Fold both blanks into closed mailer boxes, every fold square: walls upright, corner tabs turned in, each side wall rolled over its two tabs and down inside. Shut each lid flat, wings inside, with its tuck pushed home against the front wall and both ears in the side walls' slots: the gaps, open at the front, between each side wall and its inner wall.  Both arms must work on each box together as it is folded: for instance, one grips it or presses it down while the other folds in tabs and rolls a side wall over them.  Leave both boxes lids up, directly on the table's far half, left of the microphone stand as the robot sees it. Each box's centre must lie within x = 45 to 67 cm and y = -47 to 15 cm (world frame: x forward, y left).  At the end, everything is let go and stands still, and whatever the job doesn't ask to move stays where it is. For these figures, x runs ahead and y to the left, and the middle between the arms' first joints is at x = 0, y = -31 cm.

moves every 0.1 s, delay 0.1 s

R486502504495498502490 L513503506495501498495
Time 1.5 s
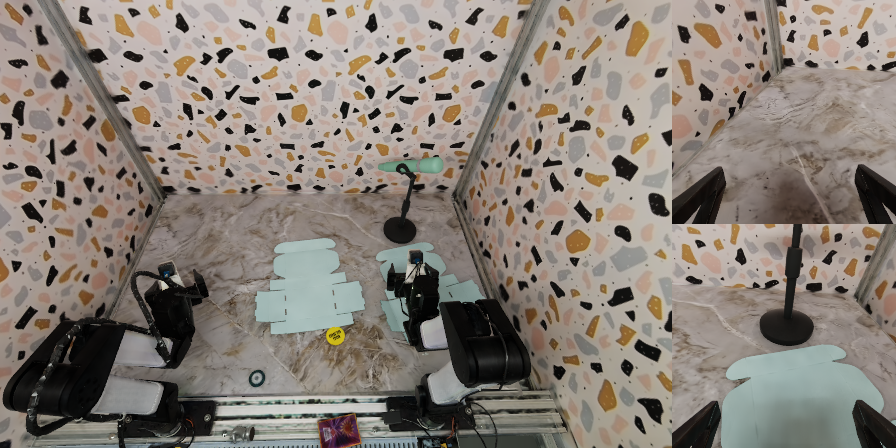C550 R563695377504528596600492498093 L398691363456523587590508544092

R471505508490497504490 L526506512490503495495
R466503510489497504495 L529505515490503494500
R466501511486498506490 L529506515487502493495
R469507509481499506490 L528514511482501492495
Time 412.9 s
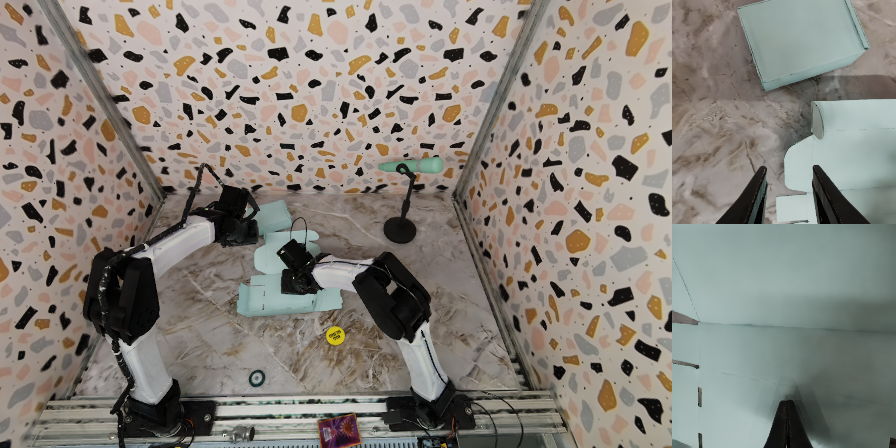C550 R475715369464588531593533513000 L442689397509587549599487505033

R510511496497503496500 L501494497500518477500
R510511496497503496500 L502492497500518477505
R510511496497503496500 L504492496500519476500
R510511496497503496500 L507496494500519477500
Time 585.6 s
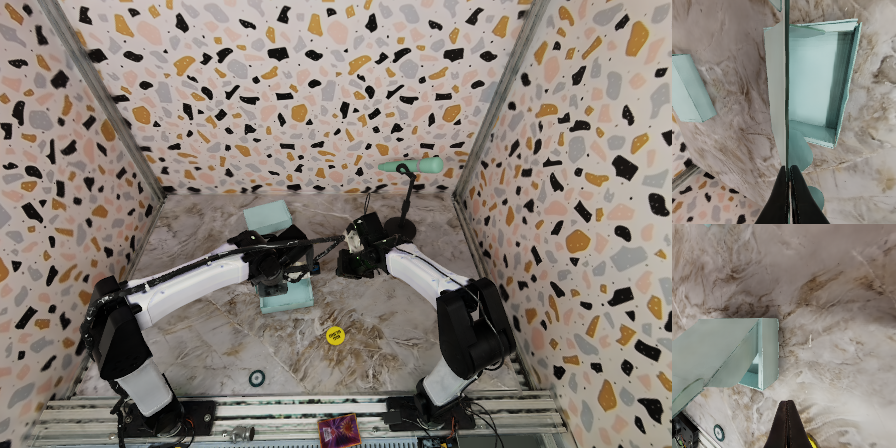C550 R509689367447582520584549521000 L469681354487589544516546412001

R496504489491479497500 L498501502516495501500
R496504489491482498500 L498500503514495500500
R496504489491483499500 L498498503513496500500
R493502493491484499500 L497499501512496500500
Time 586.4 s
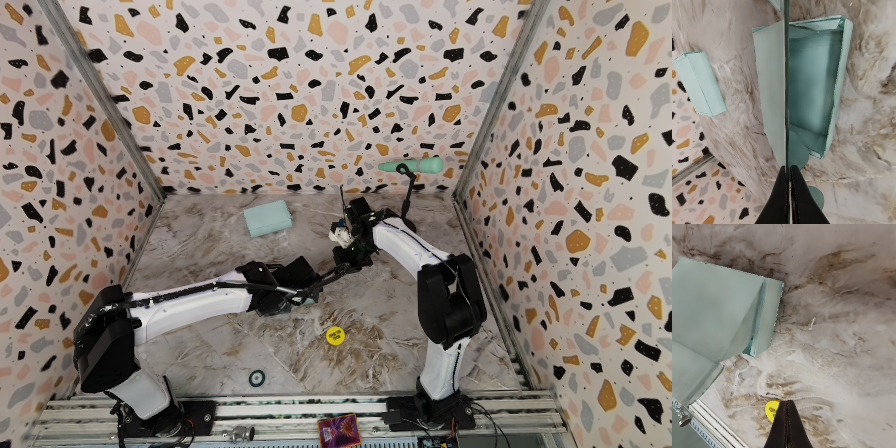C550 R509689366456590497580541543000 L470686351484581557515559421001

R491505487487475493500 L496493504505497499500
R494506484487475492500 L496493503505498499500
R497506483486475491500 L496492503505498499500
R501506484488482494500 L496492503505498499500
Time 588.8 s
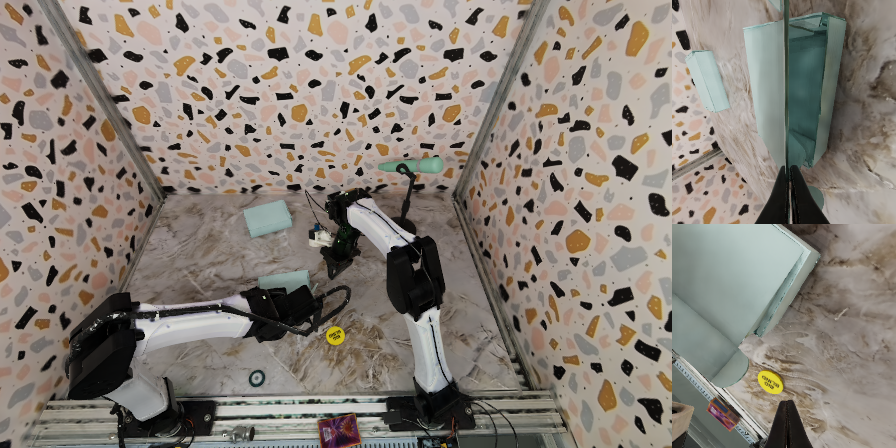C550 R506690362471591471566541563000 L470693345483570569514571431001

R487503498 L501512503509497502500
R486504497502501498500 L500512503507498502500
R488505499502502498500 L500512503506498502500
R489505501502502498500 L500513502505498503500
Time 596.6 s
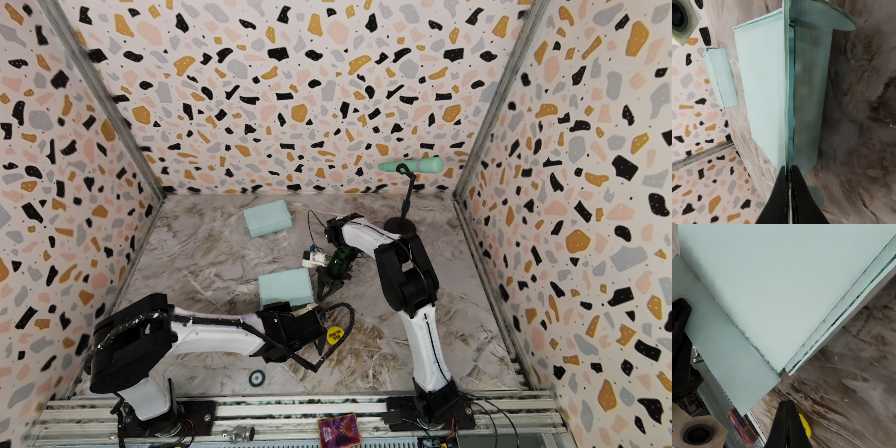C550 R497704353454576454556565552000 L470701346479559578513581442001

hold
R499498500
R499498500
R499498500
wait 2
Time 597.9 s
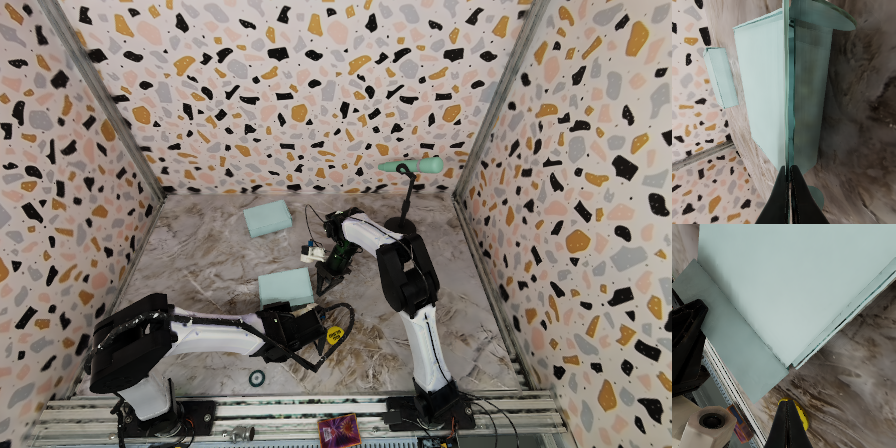C550 R496697357454579459550561562000 L470701346479559578513581442001

R505487513516480501500
R499496512516480501500
R492505513517479501500
R487512514516479501500
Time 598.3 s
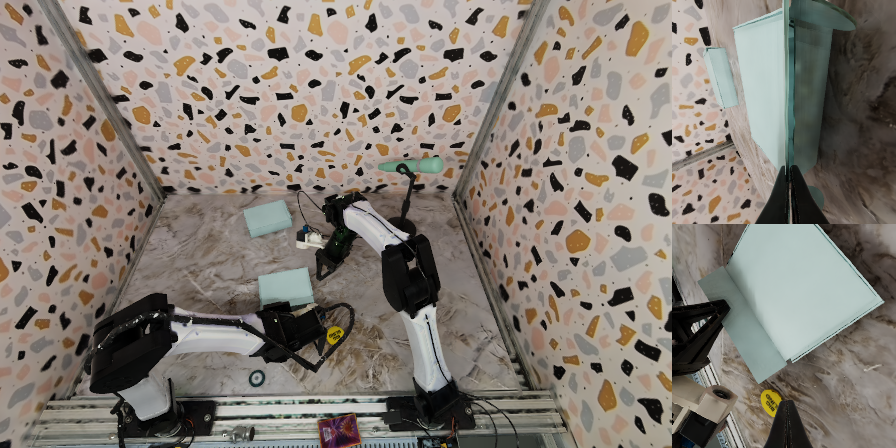C550 R497690363457584467536549579000 L470701346479559578513581442001

R482516515517478501500
R481520516516478500500
R483523518516479500500
R483523520517480500500
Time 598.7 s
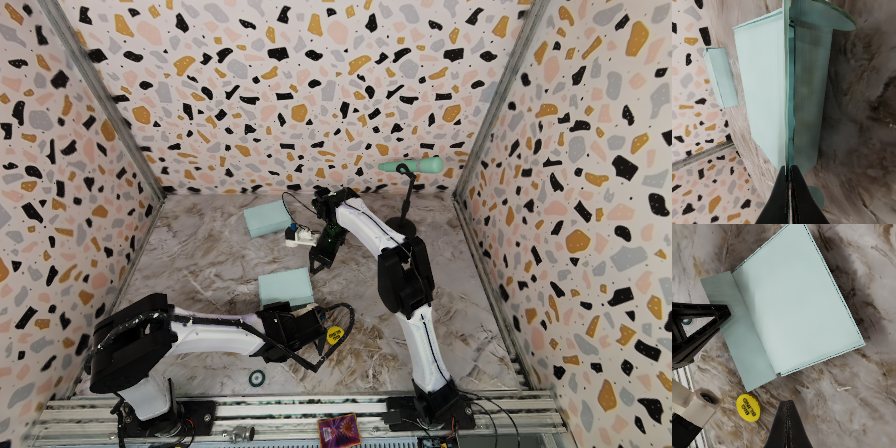C550 R491689366460588475518534592000 L470701346479559578513581442001

R480524521517480501500
R476526521518479501500
R471530521518479501500
R469534519519479501500
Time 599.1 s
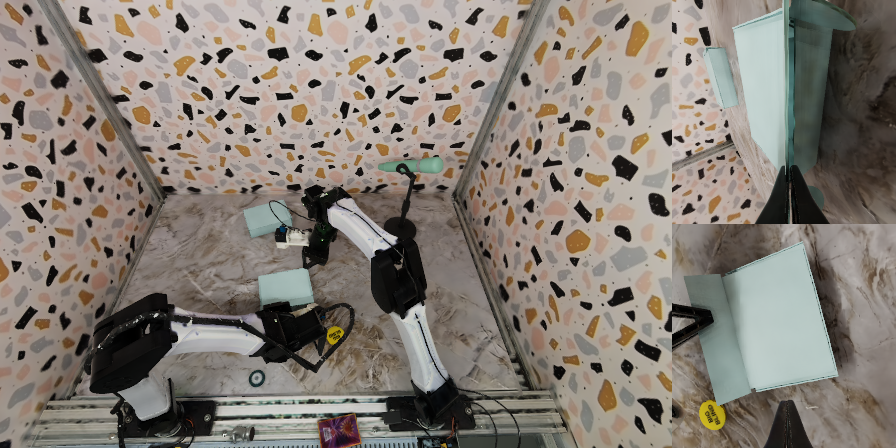C550 R486690371462591483499518598000 L470701345479559578513581442001

R470534518519479502500
R473532518520480502500
R482529515514486501500
R490529511508491499500
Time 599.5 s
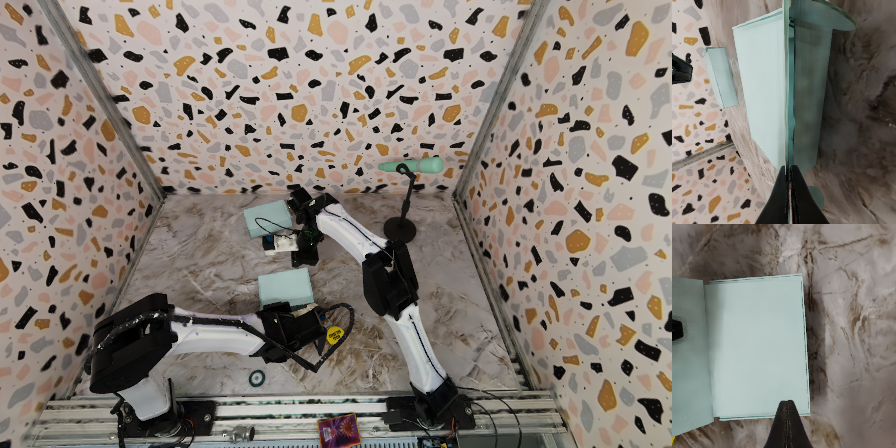C550 R478693374460592492481500598000 L470701345479559578513581442001

R495530509504495499500
R497535506502497498500
R498539504500498498500
R498540503
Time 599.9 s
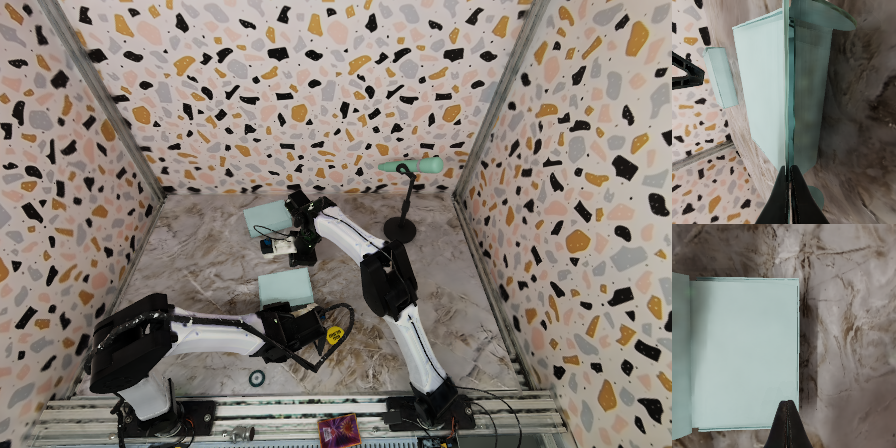C550 R477696375460592494478497597000 L470701345479559578513581442001

R497537505 L500500501500500500520
R497537504 L500500501500500500520
R497533504 L503491489500500500513
R498531503 L506482477
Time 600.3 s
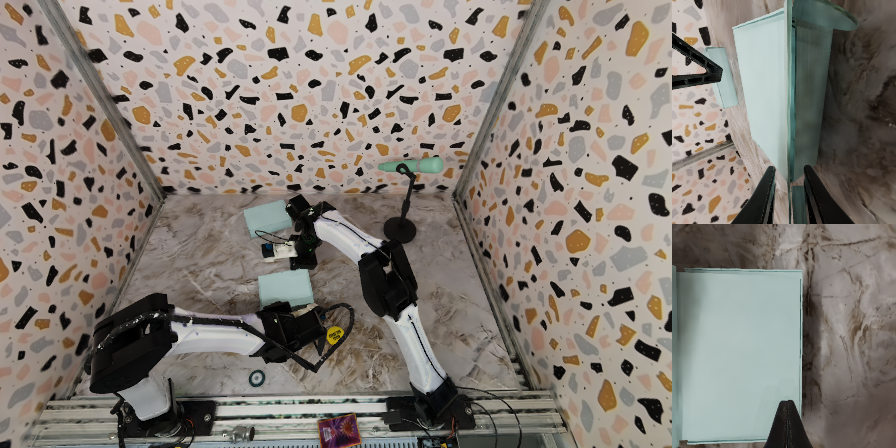C550 R477700375460591494477496597000 L470701345479559578513581442020

R498527503 L508478474
R498527502 L508474479
R499527501499499497500 L501479490507484480500
R499527501499499497500 L498483497511470463500
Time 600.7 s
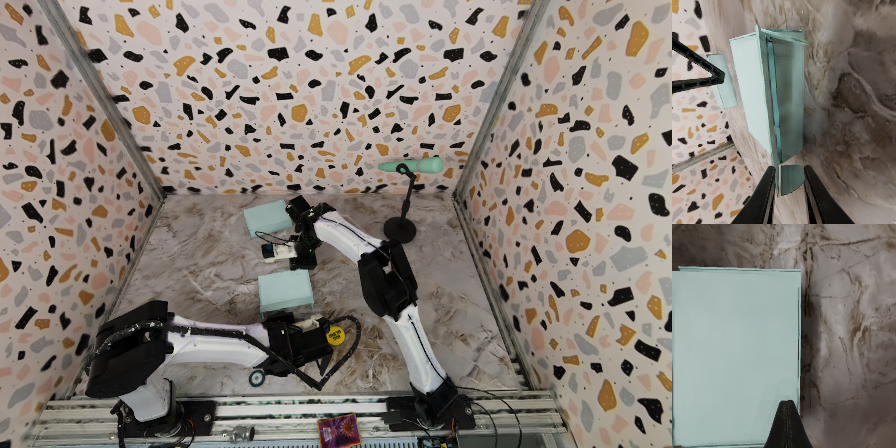C550 R477700376460591495477495597000 L473698336480560577514580441020

R500525501499499497500 L498485501515460449500
R500516501 L501485503517455441500
R499505501 L503486504518453437500
R500504501 L503486504519452435500
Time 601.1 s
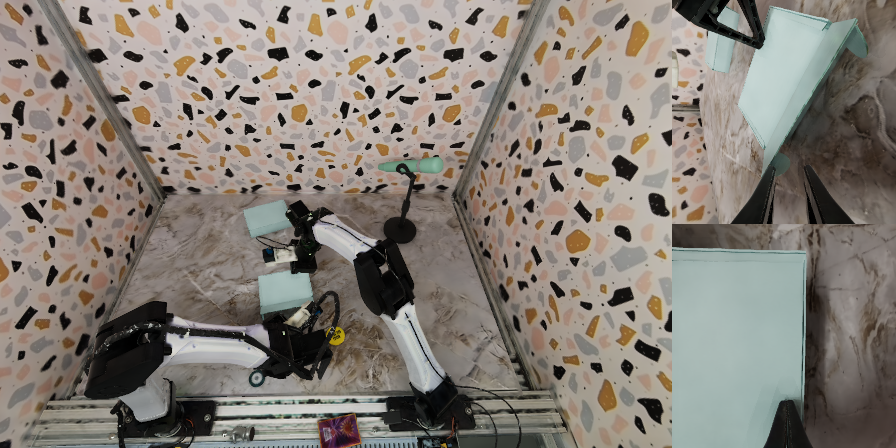C550 R477705376461592494477497597000 L472697336478561577569565468020

R500504501 L504486504519452435500
R501504501 L504486504519451434500
R500504501 L494488499516465452507
R501504501 L486490495513479469507
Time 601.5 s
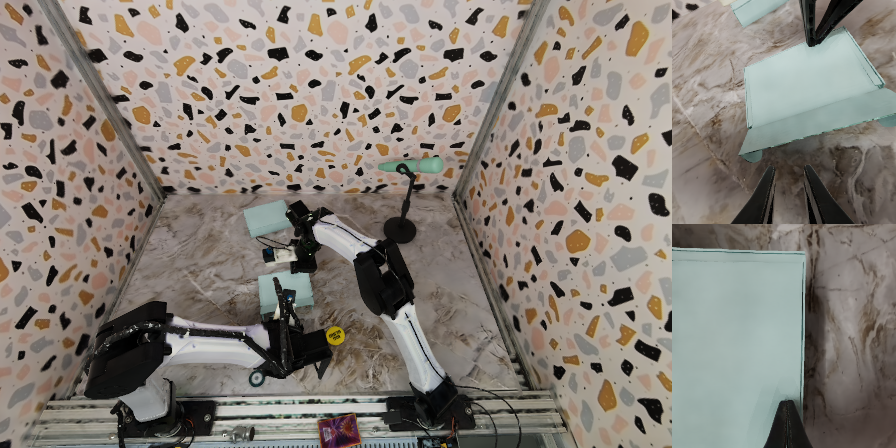C550 R477705376461592494476497597000 L472697336478561576598517515023

R501504501 L479492493510490484500
R501504500 L483493495508495493500
R501504499 L490495498507498496508
R501504499 L492498499506499498508
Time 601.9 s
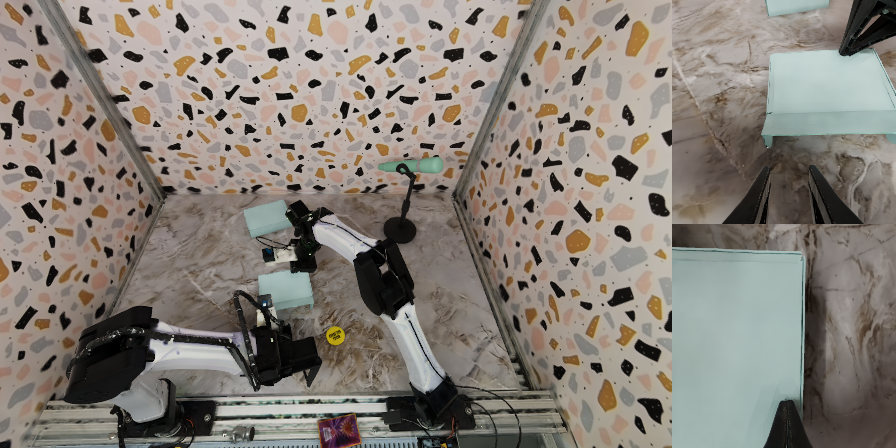C550 R477705377461592495476495597000 L466697334479559578597503524030

R501504498 L491500498505500499500
R501504497 L493498499505500499500
R501503497 L495497500505500499500
R502504497 L495497500505501499500
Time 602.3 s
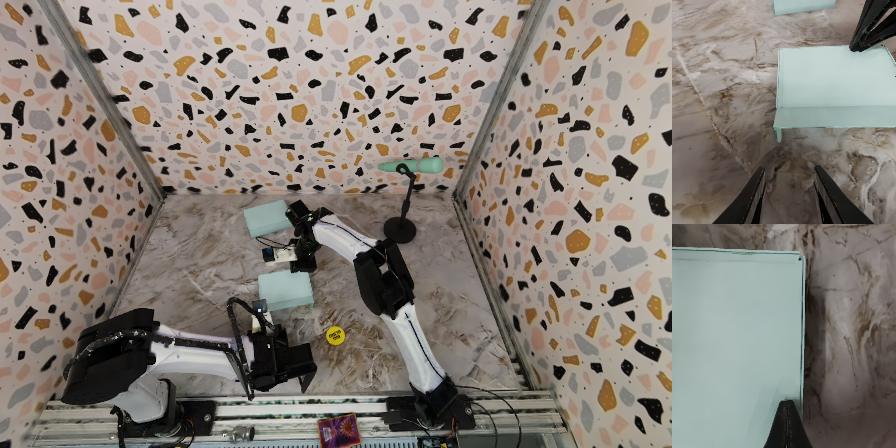C550 R477705377461592495477495597000 L464699333479557579597503524034

R502503497 L494497500505501500500
R501503497 L495496500505501500500
R501503497 L498494501504501500500
R501503497 L499493502504501500500
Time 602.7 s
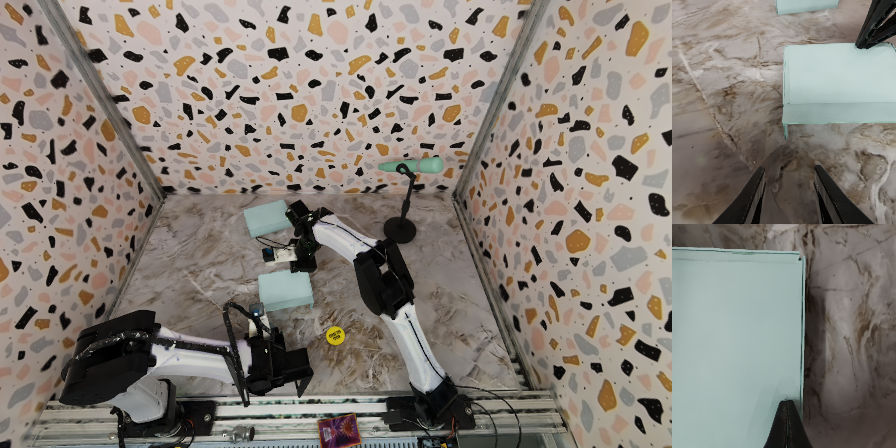C550 R477706377461592495477495597000 L462701332479556580597502524034

R501503498 L500492502503501500500
R502504497 L499492502
R501503497 L499492502
R501503497 L499493502
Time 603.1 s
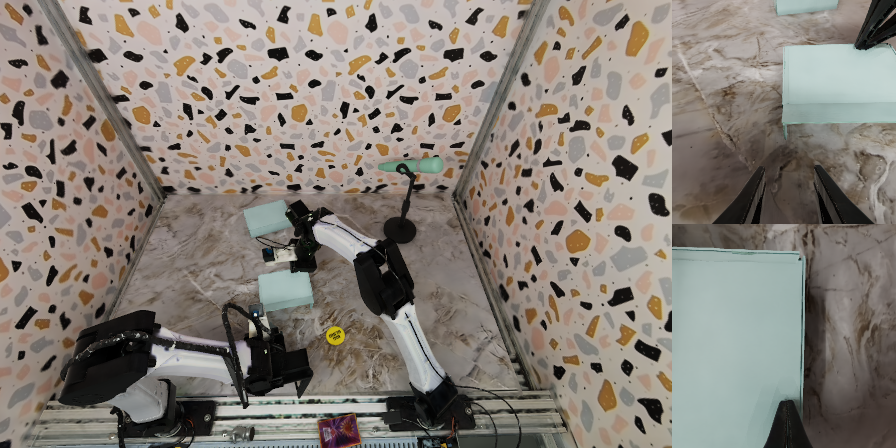C550 R477706377461592495477495597000 L462700332479555581597501524034

R501503497 L499494502
R501503497 L499496501
R501503497 L499498500
R501503497
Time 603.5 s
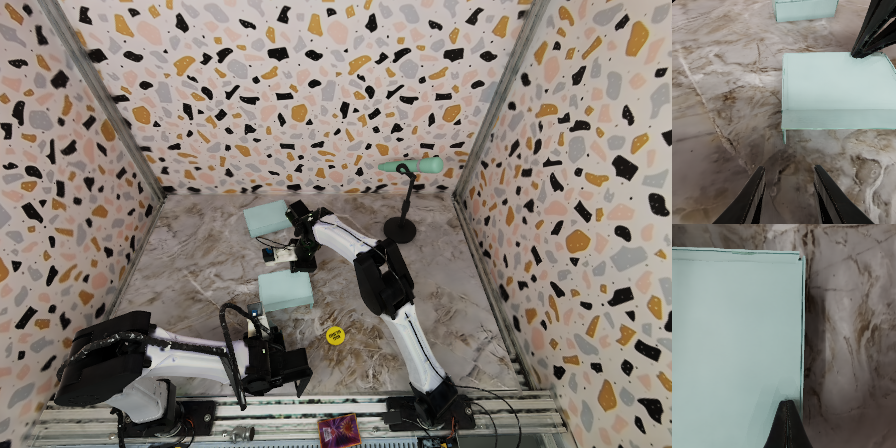C550 R477706377461592495477495597000 L462699332480554582597500524034

R501503498
R501503497
R501503497
R501503497 L495503508
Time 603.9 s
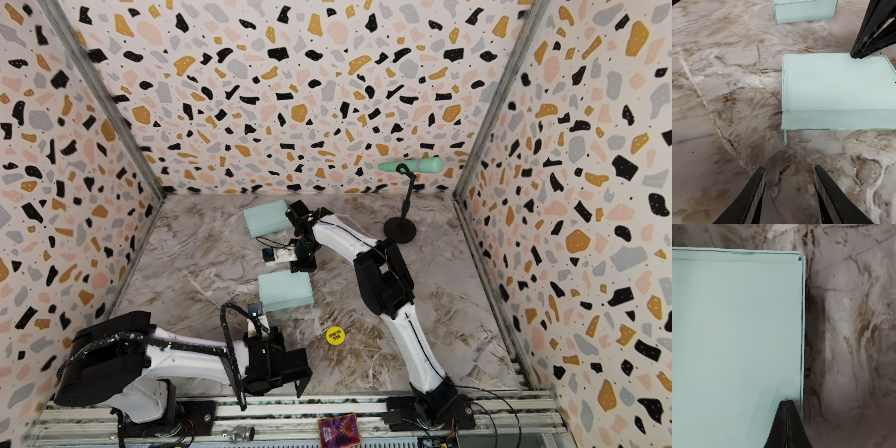C550 R477706377461592495477495597000 L462699332480553582597501523034

R501503497 L491507516
R501503497 L490511520500501500494
R501503497 L495512522500502498494
R501503497 L504511518500503497493
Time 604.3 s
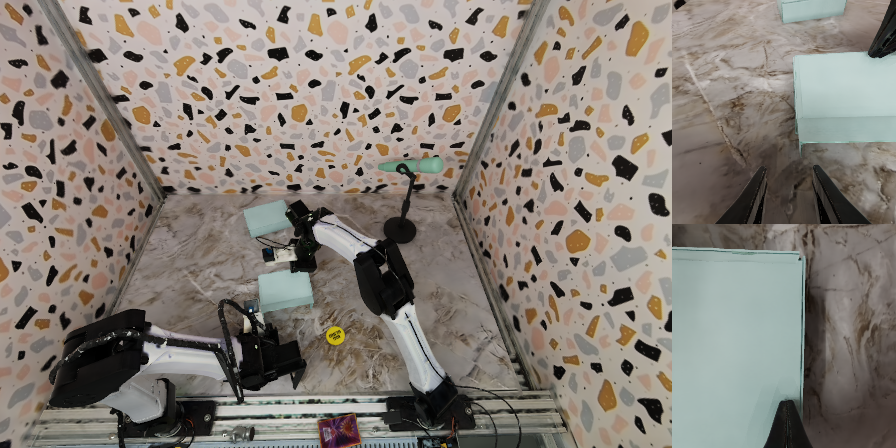C550 R477706377461592495477495597000 L456702336477553582597505523028

R502503497 L509510516501502496500
R501503498 L510510516500502495500
R502503497 L507513517500501496500
R501503497 L504512513499501497486
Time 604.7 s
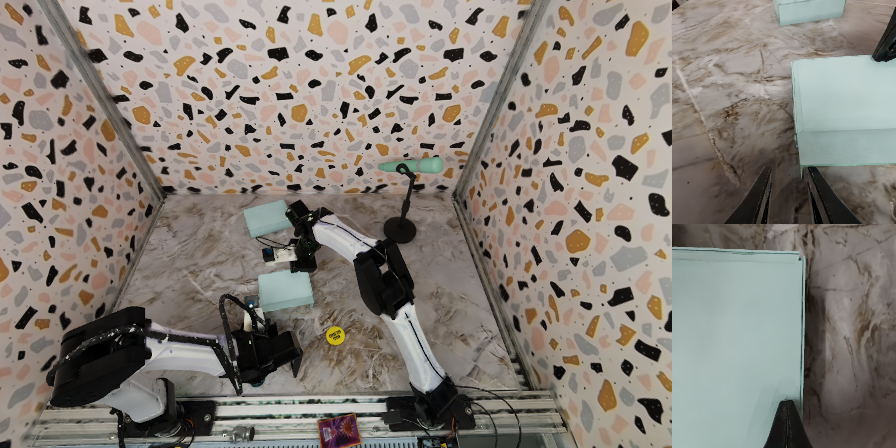C550 R477706377461592495477495597000 L456703341479552583597504522025

R501503497 L507510508498501497486
R502503497 L507508504498501497493
R502503497 L504508502497500497500
R502503497 L504508502497500497500
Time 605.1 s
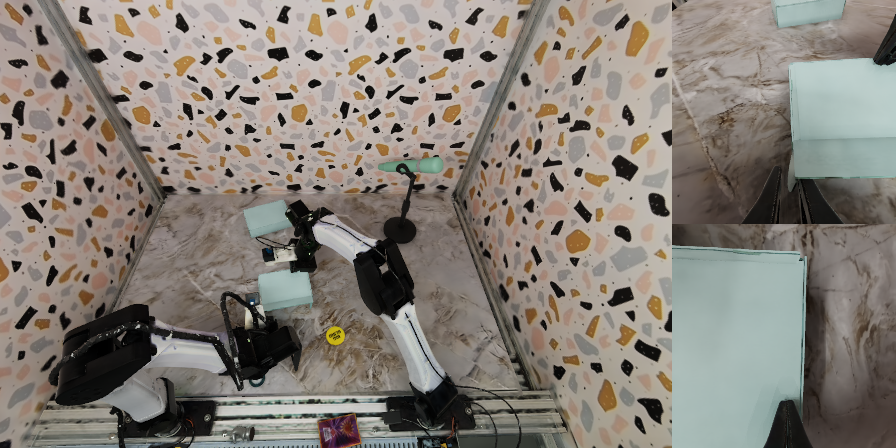C550 R477706377461592495477495597000 L457704342480551583598504521011

R502503497 L504508502497500497500
R502503497 L504508501498500497489
R502503497 L503506500498500498489
R502503497 L502503499
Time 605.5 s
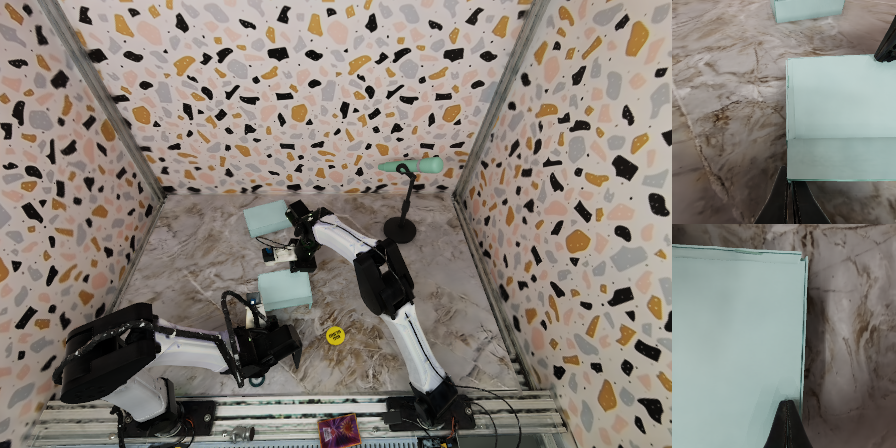C550 R476706377461592495476495597000 L458705343480553583598502522000

R502503497 L501503499
R502503497 L501503499
R502503497 L501503499
R502503497 L501503499
R502503497 L501502499
R502503497 L501502499499501500518
R502503496 L501502499499501500518
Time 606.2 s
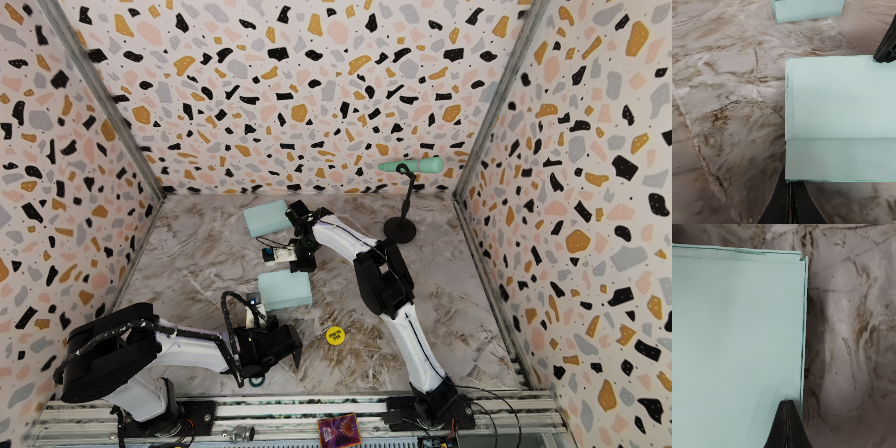C550 R476706377461592496476495597000 L458706343481553582598502522005

R502503497 L500500500500500500513
R503503497 L499495501
R502503497 L499494502
R502503497 L499494502
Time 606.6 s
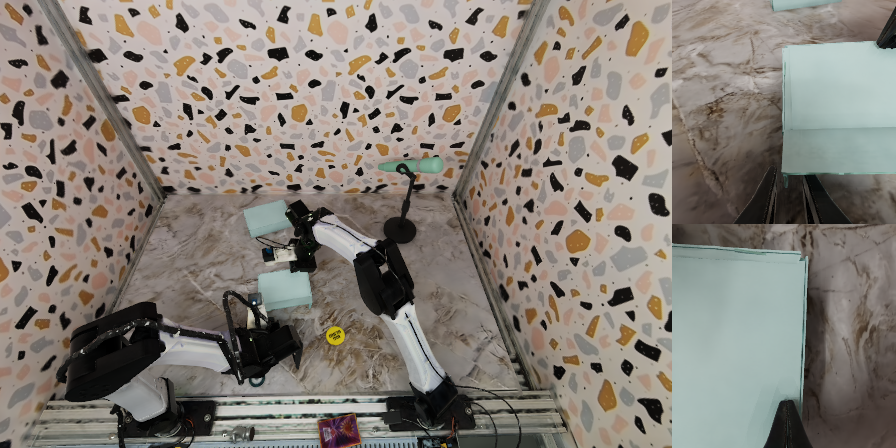C550 R476706377461592496476495597000 L458708342481556581598503521018

R502503497 L501489494
R502503497 L503483485
R502503497 L504480482
R503503497 L504478484503499499500
R502503497 L499480486503498500500
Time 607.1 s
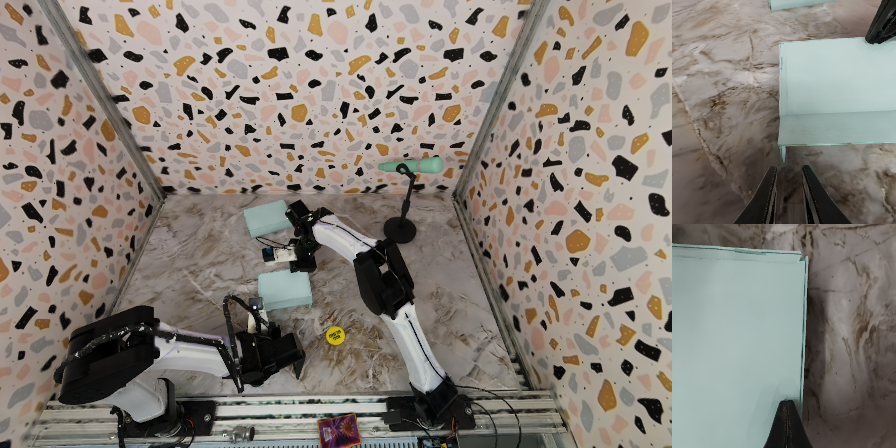C550 R476706377461592496476495597000 L460705337483556581598502520018

R502503496 L498481485503498501500
R502503496 L498484489503498501500
R502503497 L498487495503498500500
R503503497 L496489500504498500500
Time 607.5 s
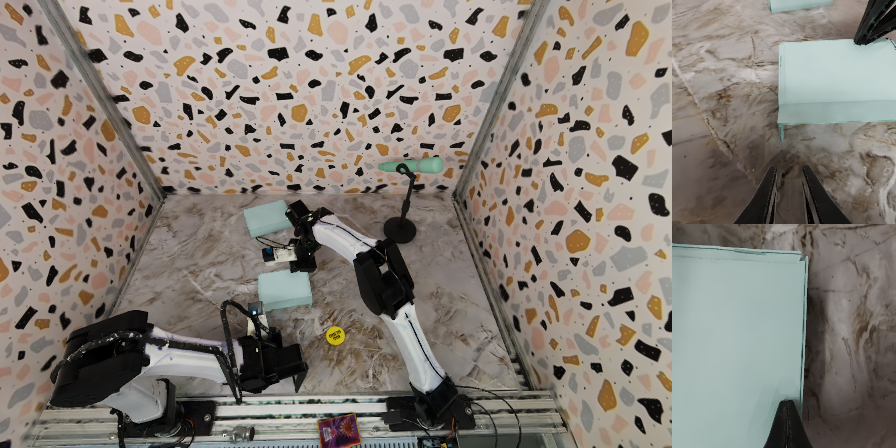C550 R476706377461592496476495597000 L461702333482556581598502520018

R503503497 L497490501504498500500
R502503497 L499490501504499500500
R503503497 L499490502503499500500
R502503497 L501492502
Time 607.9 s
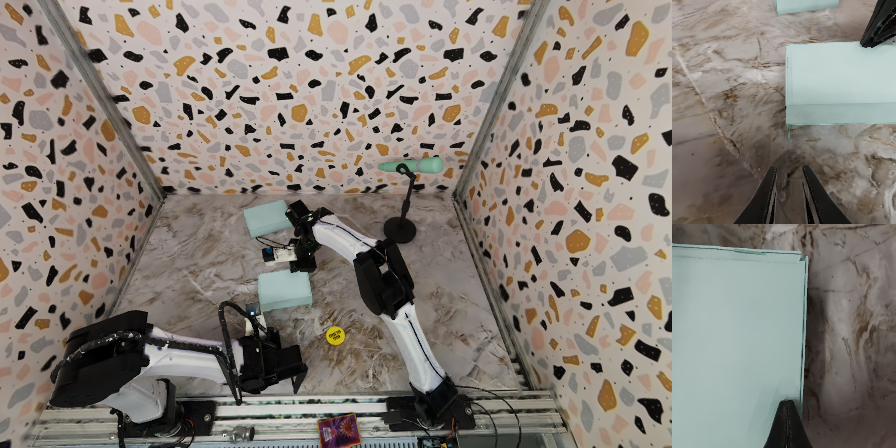C550 R476706377461592496476495597000 L460702333480555581597502522018

R502503496 L501494501
R503503497 L501497500
R503503497
R502503497
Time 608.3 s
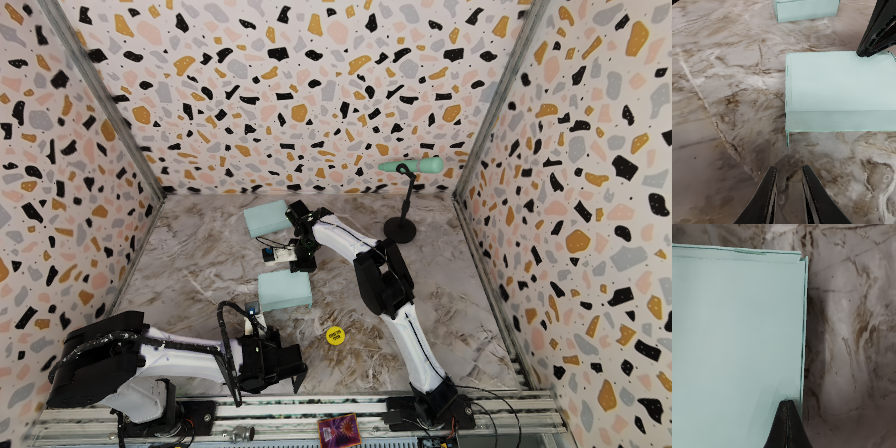C550 R476706377461592496476495597000 L460700334480554582597502522018

R503503497
R502503497
R502503497 L497505510500503503500
R503503497 L493508520499506506500
R503503497 L490514525499507507500
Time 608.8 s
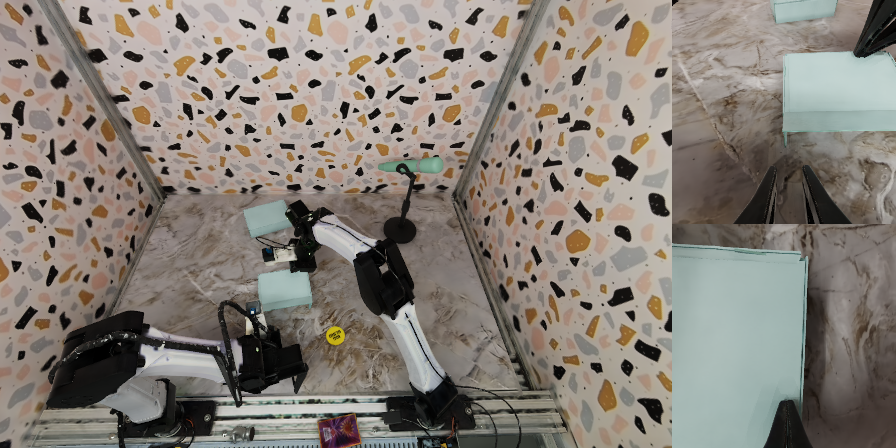C550 R476706377461592496476495597000 L459700336481553582598503521018

R502503496 L492517525498507507500
R502503497 L500517519498507504500
R503503497 L505516516498506501500
R503503496 L506515510498505500491
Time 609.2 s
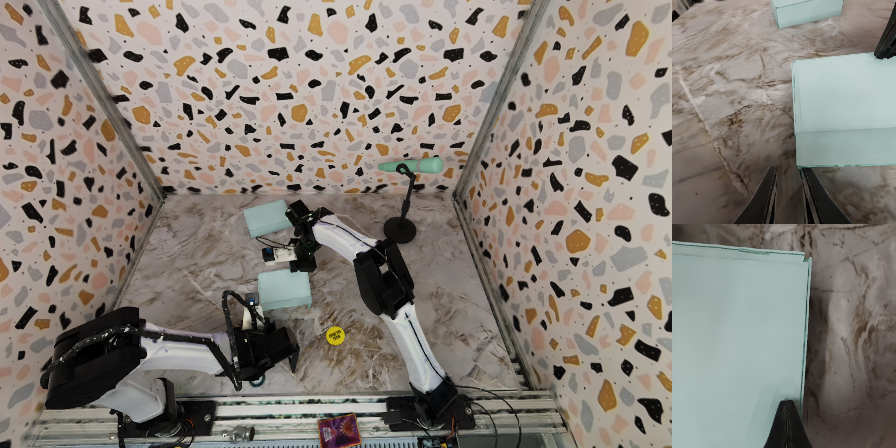C550 R476706377461592496477494597000 L456703342480551583598509518018

R503503496 L504514504497504500491
R503503496 L504512500497503500500
R503503496 L502511499496502500500
R503503496 L501512499496502500500
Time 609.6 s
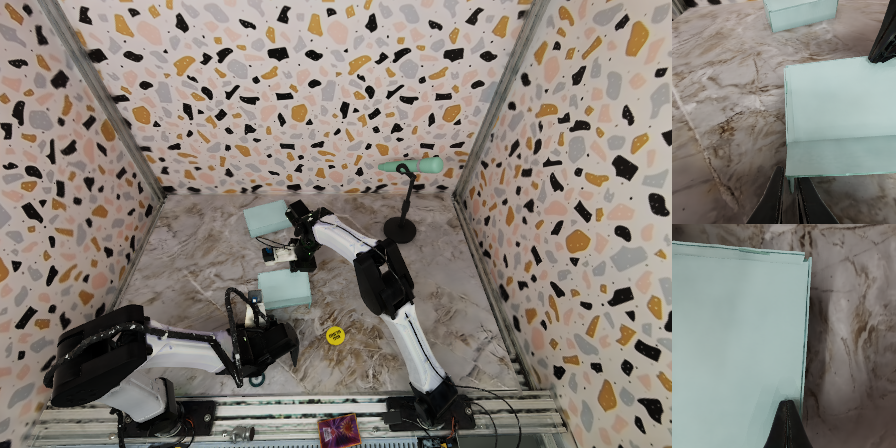C550 R476706377461592496477494597000 L457703344481551584598510516008

R503503496 L501511499496502500500
R503503496 L500510499497501500492
R503503496 L499507499497501500492
R503503495 L500504500
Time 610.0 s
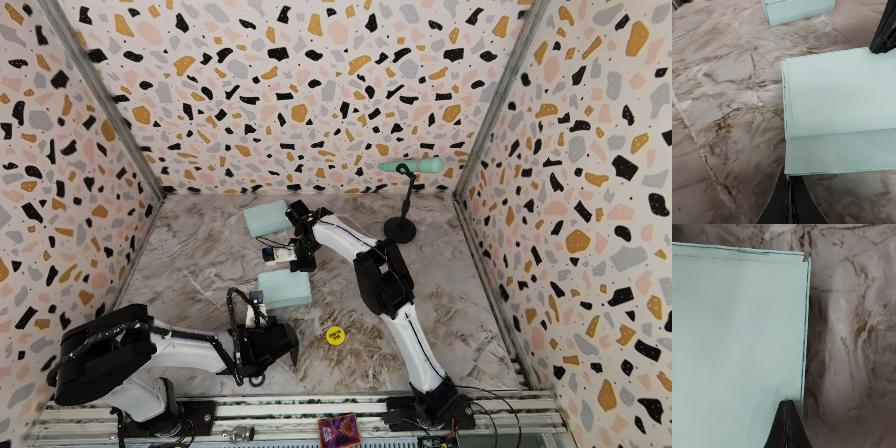C550 R476706377460592496477494597000 L457705344482552583598510515000

R503503495 L500504499
R503503495 L500504499
R503503495 L500504499
R503503495 L500504499
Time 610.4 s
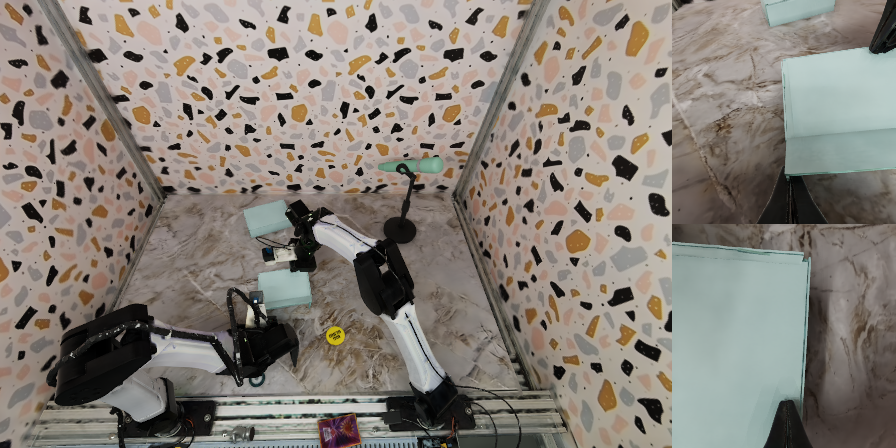C550 R476706377460592496477494597000 L457705344482552583598511515000

R503503495 L500504499498500499516
R503503495 L500504499498500499516
R503503495 L500503499499500499512
R503503495
R503503495
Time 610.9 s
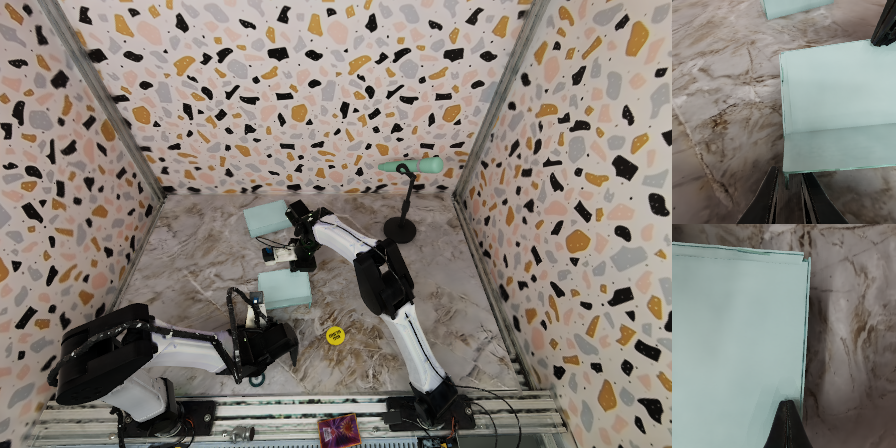C550 R476706377460592496477494597000 L457707343483554582599510514015

R503503495 L500498501
R503503495 L501493492501499499500
R503503495 L503488484501498497500
R503503495 L504484481502497496500
R503503495 L505479483503495494500
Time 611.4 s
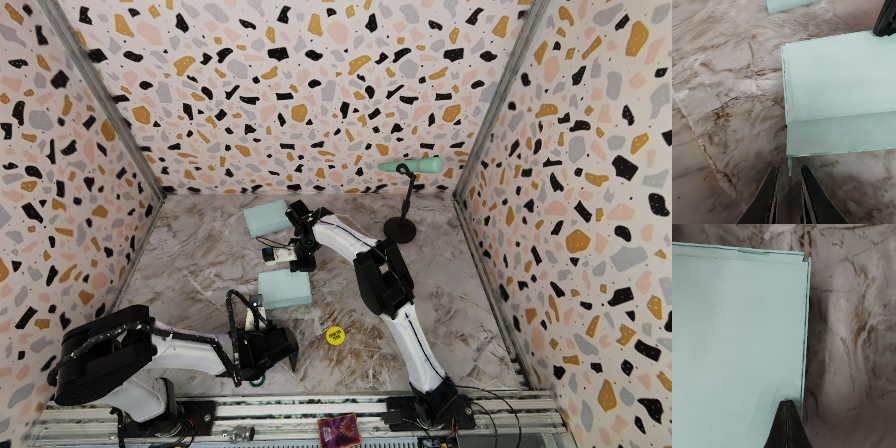C550 R476706377460592496477494597000 L457707339483556581599510513015

R503503495 L503477485504494493500
R503503495 L500477485505493494500
R503503495 L498481490505495496500
R503503495 L496484496505496498500
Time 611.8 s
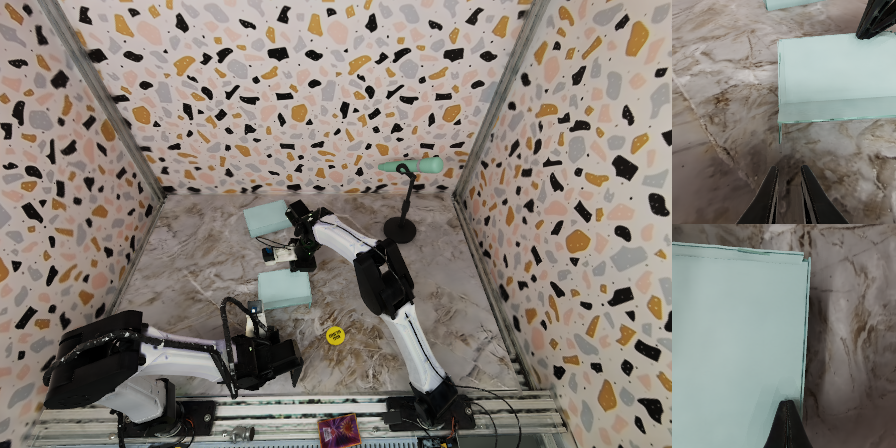C550 R476706377460592496477494597000 L460704334484557581599503517015

R503503495 L495486500505497499500
R503503495 L497486502505498499500
R503503495 L499486502505498500500
R503503495 L499487502505499500500
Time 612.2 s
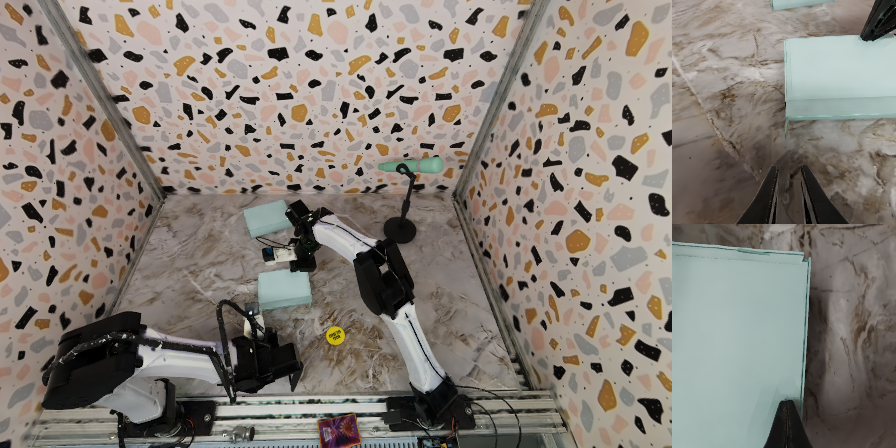C550 R476706377460592496477494597000 L458703334483556581598502519015

R503503495 L501489502504499500500
R503503495 L501492501
R503503495 L501495501
R503503495
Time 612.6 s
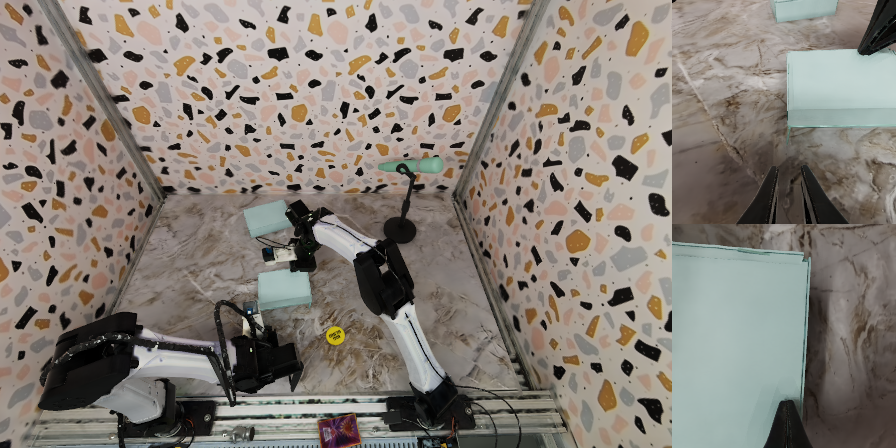C550 R476706377460592496477494597000 L459700334482553583598502520015

R503503495
R503503495
R503503495
R503503495 L499505510
R503503495 L496509520500501499500
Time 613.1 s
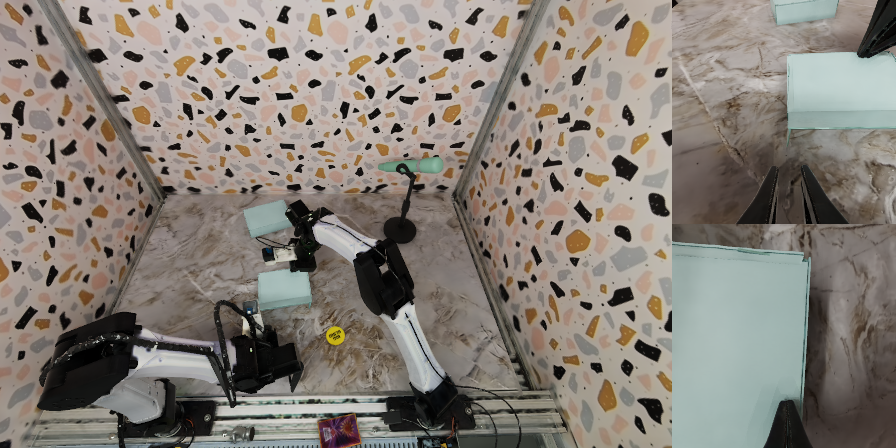C550 R476706377460592496477494597000 L459700334482553583598502520015

R503503495 L495514525
R503503495 L495519525499503499500
R503503495 L502518519498505499500
R503503495 L506517515498505499500
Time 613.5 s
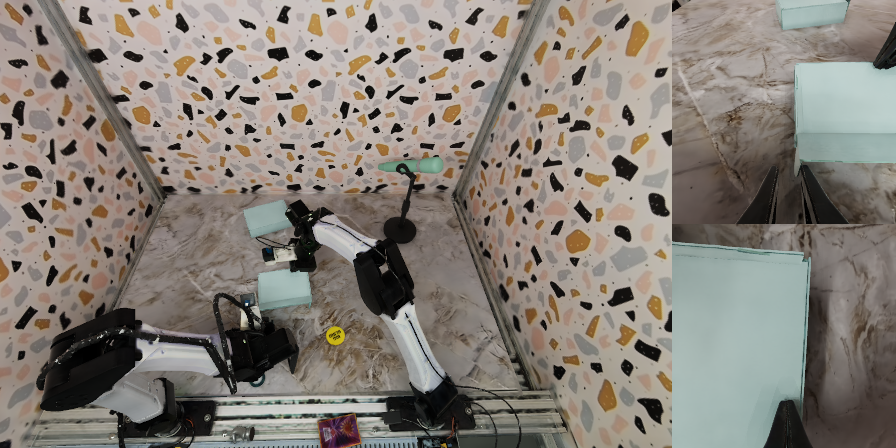C550 R476706378460592496477494597000 L455702342480551584598502522015

R503503494497500498500 L508515509497505498493
R503503494497500498500 L506514505496504499493
R503503494497500498500 L503512501496503499500
R503503494497500498500 L502512500496502500500
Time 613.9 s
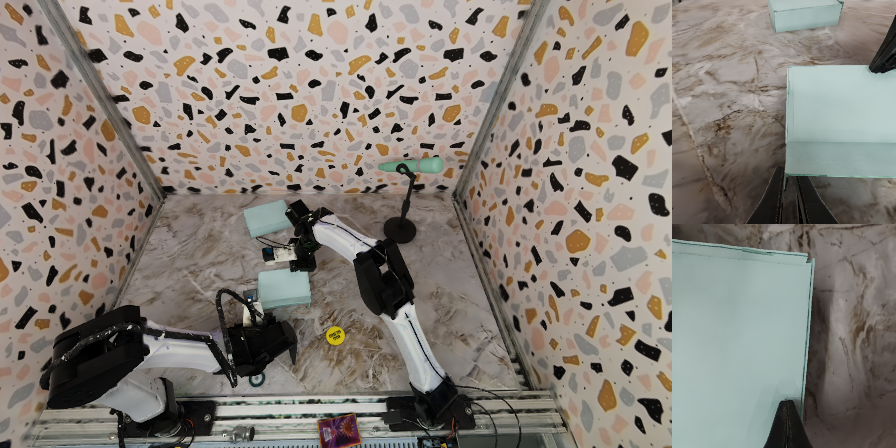C550 R476706378460592496477494597000 L457703345483551584598501520008

R503503494497500499500 L501512499496502500500
R503503494497500499500 L500512499496502500500
R503503494497500498500 L500511499497501500492
R503503494497500498500 L500507499498501500492
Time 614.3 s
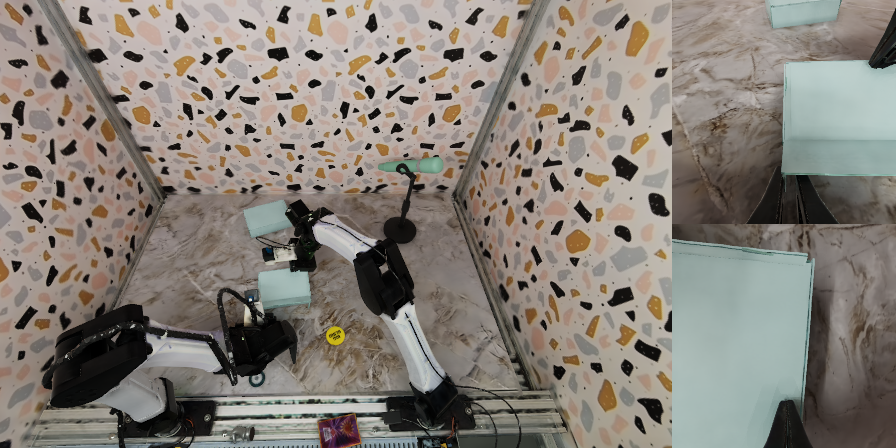C550 R476706378460592496477494597000 L457705345483552583598501519000

R503503494497500498500 L501504499
R503503494497500498500 L501504499
R503503494497500499500 L501504499
R503503494497500499500 L501504499
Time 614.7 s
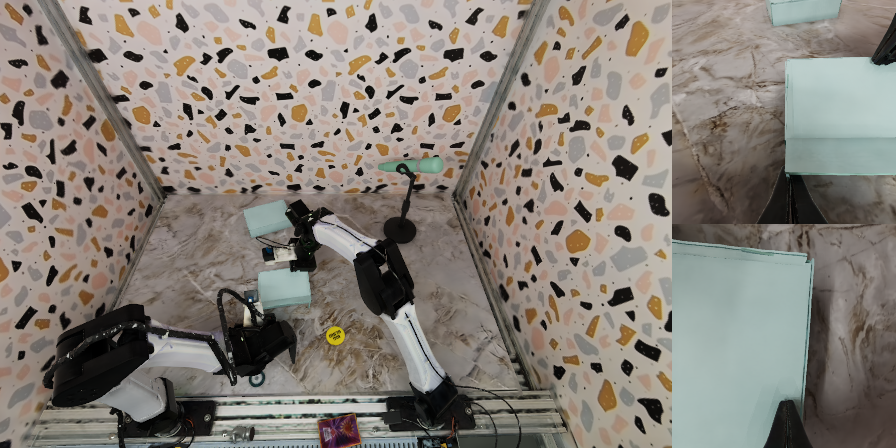C550 R476706378460592497477494597000 L457705345483552584598501519000

R503503494497500498500 L501504499
R503503494497500498500 L501504499498501499516
R503503494497500499500 L501504499498501500516
R503503494497500498500 L500502499498500500512
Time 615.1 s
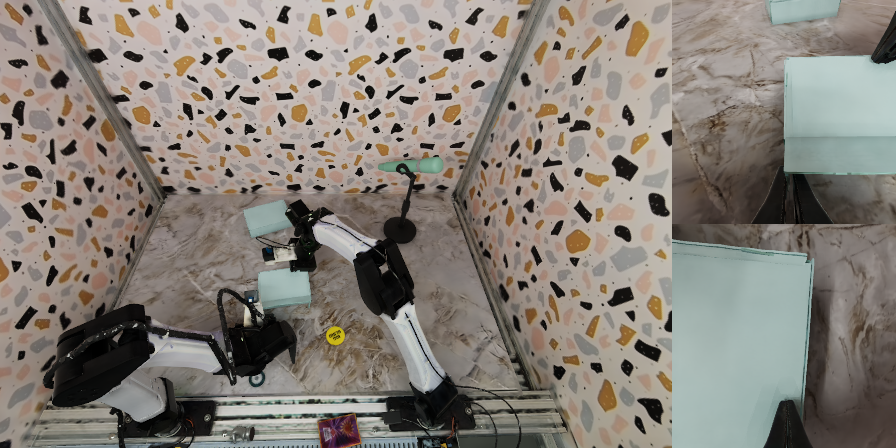C550 R476706378460592497477494597000 L457706344485554583598501518015

R503503494497500498500
R503503494497500498500 L499497501
R503503494497500498500 L499496501
R503503494497500499500 L501491493
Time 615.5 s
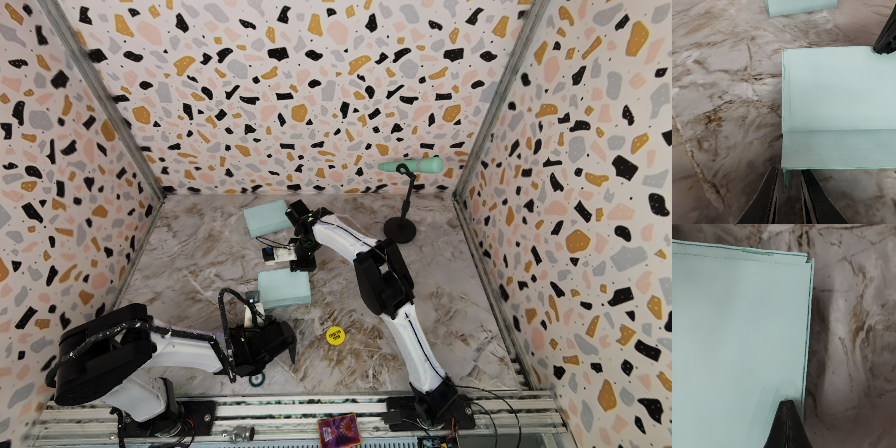C550 R476706378460592497477494597000 L457707344485555582598502517016

R503503494497500499500 L503485484
R503503494497500498500 L504482481
R503503494497500498500 L504479482503499499500
R503503494497500499500 L499480485504498500500
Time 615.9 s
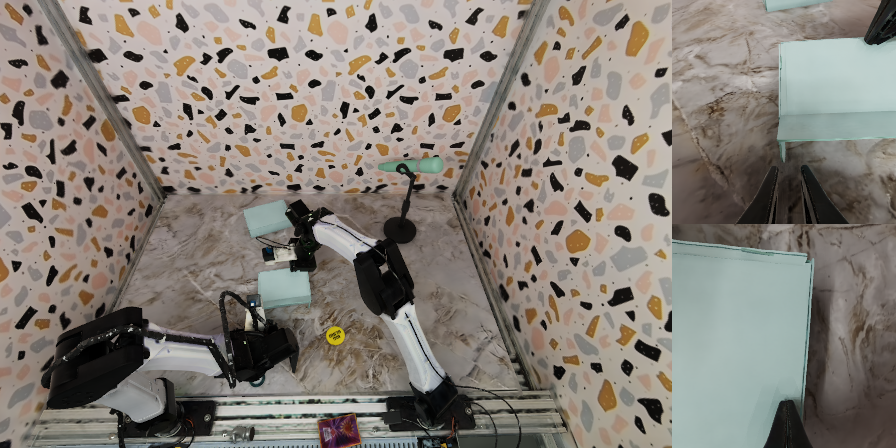C550 R476706378460592497477494597000 L459705339486557581599502516016

R503503494497500499500 L497480485504498501500
R503503494497500498500 L497483490504498501500
R503503494497500498500 L497485495504497500500
R503503494497500498500 L497488500505497500500
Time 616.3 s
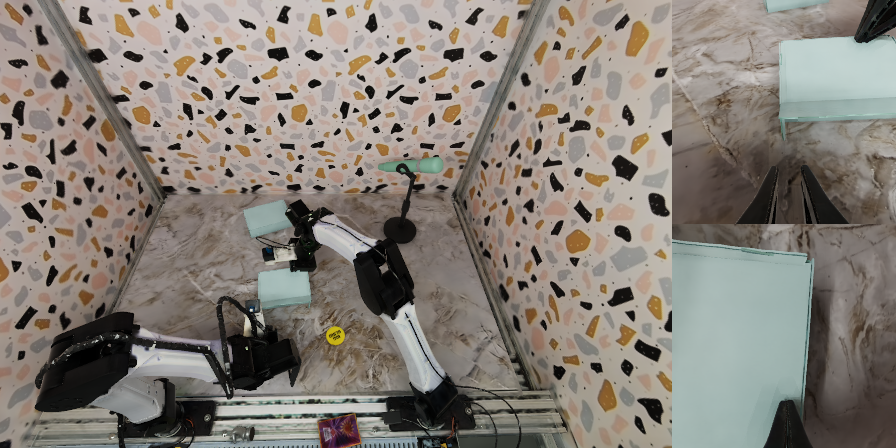C550 R476706378460592497477494597000 L459702335485557581599502517016

R503503494497500499500 L498489501505498500500
R503503494497500499500 L500490501505499500500
R503503494497500498500 L501490501505500500500
R503503494497500498500 L501491502504500499500
